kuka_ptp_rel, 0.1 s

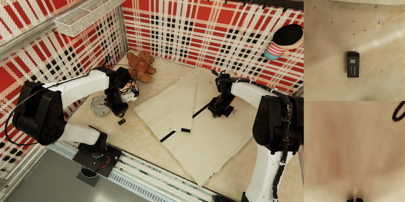R joints 23 125 95 -58 2 41, 392 -147 28, 3 -2 -100, -32 -95 1, 5. L joints -4 70 45 -65 -1 21, 177 294 88, -1 0 -100, -43 -90 0, 36. Camera -116 -7 700, 55 24 -80, 40 -92 0

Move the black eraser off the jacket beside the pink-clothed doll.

R: PTP_REL {A1 -0.96, A2 -1.44, A3 -2.82, A4 2.38, A5 -3.12, A6 -1.05}
R: GRIP(45.4)
L: PTP_REL {A1 -3.34, A2 2.19, A3 1.85, A4 0.33, A5 -0.02, A6 -2.72}
L: GRIP(0.0)
